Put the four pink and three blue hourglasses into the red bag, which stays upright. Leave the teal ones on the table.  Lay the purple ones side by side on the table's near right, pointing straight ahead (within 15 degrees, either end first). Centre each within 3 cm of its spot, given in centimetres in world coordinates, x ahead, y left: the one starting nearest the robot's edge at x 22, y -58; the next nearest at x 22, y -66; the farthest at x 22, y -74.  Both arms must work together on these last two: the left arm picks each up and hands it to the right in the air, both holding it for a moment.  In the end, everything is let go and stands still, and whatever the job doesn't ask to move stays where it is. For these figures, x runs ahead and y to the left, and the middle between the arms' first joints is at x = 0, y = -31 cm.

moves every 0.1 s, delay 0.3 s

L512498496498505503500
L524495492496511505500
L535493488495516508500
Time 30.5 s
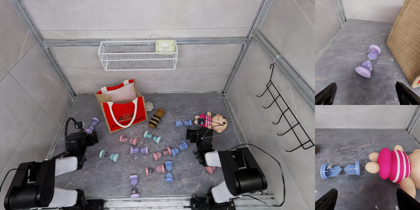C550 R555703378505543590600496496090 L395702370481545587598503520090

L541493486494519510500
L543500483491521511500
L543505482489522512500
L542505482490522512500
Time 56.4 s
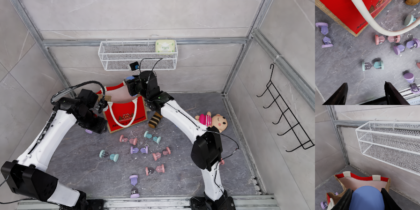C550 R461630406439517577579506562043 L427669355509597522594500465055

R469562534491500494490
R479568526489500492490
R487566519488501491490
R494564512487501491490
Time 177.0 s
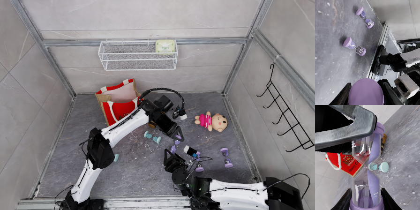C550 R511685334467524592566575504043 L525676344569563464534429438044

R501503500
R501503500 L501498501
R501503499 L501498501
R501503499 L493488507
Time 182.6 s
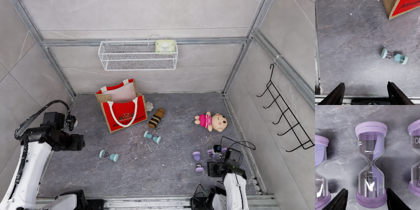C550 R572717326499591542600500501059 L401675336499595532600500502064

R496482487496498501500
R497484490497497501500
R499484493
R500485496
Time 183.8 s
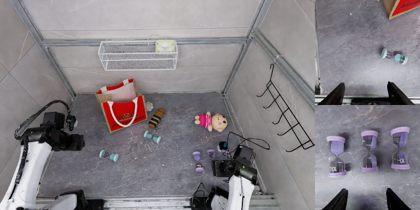C550 R572700320498592540600501502059 L401675336499595532600500502064

R501494502
R502494502
R502495502
R501497502
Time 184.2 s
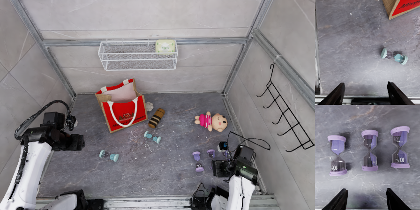C550 R572699320498592540600501502059 L401675336499595532600500502064

hold
hold
hold
hold
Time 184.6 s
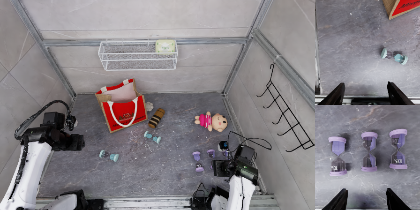C550 R572698320499591541600500503059 L401675336499595532600500502064

hold
hold
hold
hold
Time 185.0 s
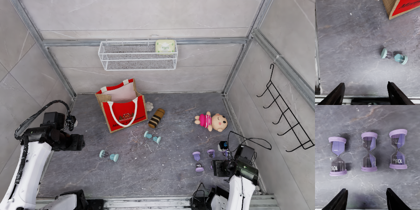C550 R573698320499591541600500503059 L401675336499595532600500502064

hold
hold
hold
hold
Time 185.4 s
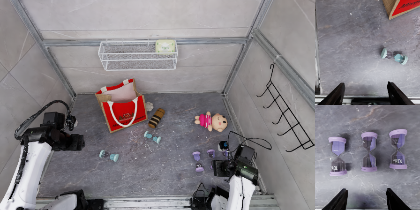C550 R573698320499591541600500503059 L401675336499595532600500502064

hold
hold
hold
hold
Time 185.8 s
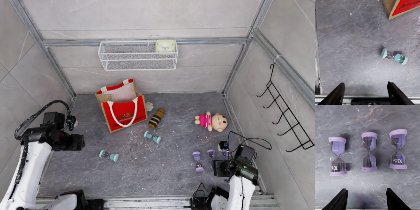C550 R573698320499591541600500503059 L401675336499595532600500502064

done
